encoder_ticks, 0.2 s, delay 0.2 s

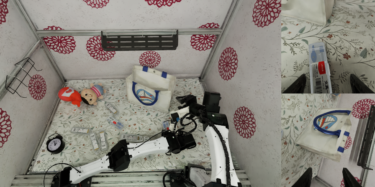R joints -12 61 59 -40 -38 -114, 308 -261 272, 71 48 -51, 45 25 86, 53. L joints -76 163 152 -59 -45 -64, 258 -244 42, 76 -8 -64, -8 -100 2, 74. Camera -128 -56 892, 63 -1 -77, -2 -100 -1
1914,2743,2721,1590,1616,746,53,1178,3898,3776,1381,1532,1322,74

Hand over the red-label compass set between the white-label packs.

1914,2743,2722,1590,1616,746,53,1175,3913,3791,1358,1508,1316,74
